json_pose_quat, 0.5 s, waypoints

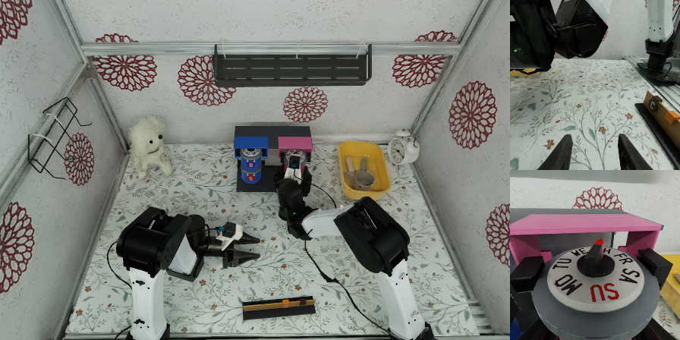R 513 -76 137, 98 -19 -9, -19 -98 2, 68. L 259 56 87, -3 -100 -7, -100 3 2, 41. Camera -124 62 897, 64 -1 -77, -2 -100 0
{"right": {"position": [0.513, -0.076, 0.137], "rotation": [0.071, 0.736, -0.065, 0.671], "gripper": 0.068}, "left": {"position": [0.259, 0.056, 0.087], "rotation": [0.494, 0.514, -0.520, 0.470], "gripper": 0.041}}

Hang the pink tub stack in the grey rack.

{"right": {"position": [0.521, -0.076, 0.137], "rotation": [0.076, 0.735, -0.066, 0.671], "gripper": 0.027}, "left": {"rotation": [0.496, 0.510, -0.524, 0.468], "gripper": 0.042}}
